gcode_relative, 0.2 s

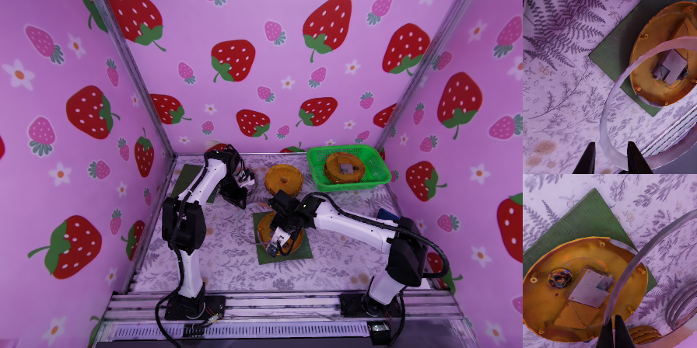R 226 12 120, 15 29 -94, 46 82 33, 3. L 329 156 145, -16 -29 -95, -57 -76 32, 27. Camera -118 77 874, 64 -1 -77, -1 -100 0

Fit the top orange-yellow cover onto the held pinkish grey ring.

T1 G91 G1 X0.0 Y0.0 Z0.0 A0.0 B0.0 C0.0 S1.3
T2 G91 G1 X17.4 Y-12.4 Z2.2 A0.0 B-0.4 C7.2 S27.8
